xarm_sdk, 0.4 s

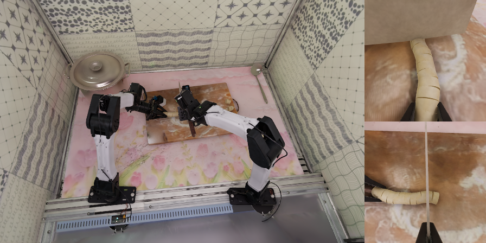R 364 -15 125, 63 13 -77, 22 -98 1, 3. L 398 97 35, 0 -88 -47, -100 0 0, 24. Camera -185 20 944, 51 -1 -86, 1 -100 2
right.set_servo_cartesian([364.0, -14.9, 125.1, 179.1, -39.8, 13.4])
right.set_gripper_position(29)
left.set_servo_cartesian([398.0, 97.4, 34.9, 179.4, -61.7, -89.6])
left.set_gripper_position(221)

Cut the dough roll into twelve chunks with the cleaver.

right.set_servo_cartesian([363.9, -15.1, 112.1, 179.0, -39.3, 13.3])
right.set_gripper_position(0)
left.set_servo_cartesian([397.8, 97.6, 34.9, 179.4, -61.7, -89.5])
left.set_gripper_position(210)
